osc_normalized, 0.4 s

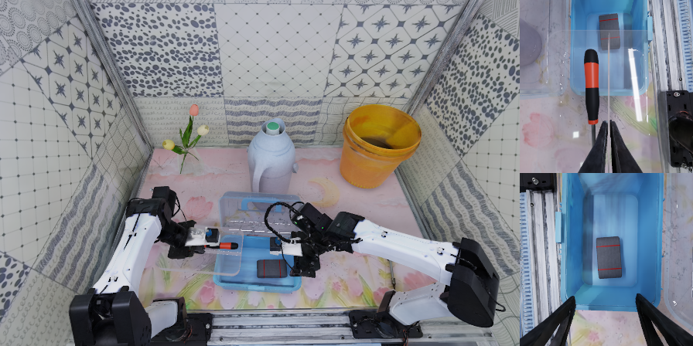R 156 -37 113, -1 42 -91, 100 -3 -3, 73. L 180 240 141, 1 -46 -89, -100 8 -5, 2. Camera -133 69 885, 63 -1 -77, -1 -100 0

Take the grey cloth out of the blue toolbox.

[-0.010, 0.103, -0.031, -0.044, 0.006, 0.011, -0.72, 0.011, 0.093, 0.000, -0.003, -0.002, 0.013, 1.00]
